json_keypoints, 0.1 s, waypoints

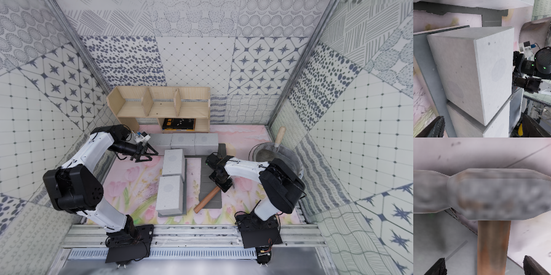R 196 -146 27, 0 3 -100, -78 -63 -2, 69. L 312 198 202, -4 -76 -65, -12 -64 76, 70. Camera -75 -44 804, 63 -6 -78, -10 -100 0
{"right": {"points": [195.5, -149.6, 146.6, 230.2, -118.0, 27.6, 161.1, -173.6, 25.7]}, "left": {"points": [316.8, 289.6, 279.1, 307.0, 169.4, 235.9, 317.4, 226.7, 167.5]}}

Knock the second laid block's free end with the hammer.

{"right": {"points": [191.7, -152.1, 139.8, 226.9, -123.1, 20.1, 156.8, -178.9, 19.5]}, "left": {"points": [316.4, 290.0, 278.9, 306.6, 170.1, 234.9, 317.4, 227.7, 167.0]}}
